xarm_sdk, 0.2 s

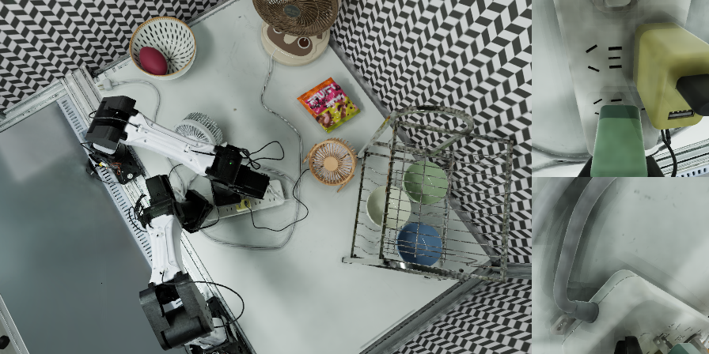R 146 8 43, 48 -4 -88, 80 44 41, 0. L 200 4 86, -21 -6 -98, -33 -93 13, 26. Camera 214 -183 1089, 11 17 -98, 84 -54 0
right.set_servo_cartesian([145.8, 8.2, 43.1, 154.8, 13.9, 112.4])
right.set_gripper_position(0)
left.set_servo_cartesian([199.6, 4.1, 85.7, 172.3, 10.0, -21.0])
left.set_gripper_position(234)

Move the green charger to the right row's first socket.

right.set_servo_cartesian([138.0, -4.6, 29.3, 158.7, 15.9, 113.4])
left.set_servo_cartesian([195.2, -20.9, 98.7, 179.2, 7.2, -19.9])
left.set_gripper_position(136)
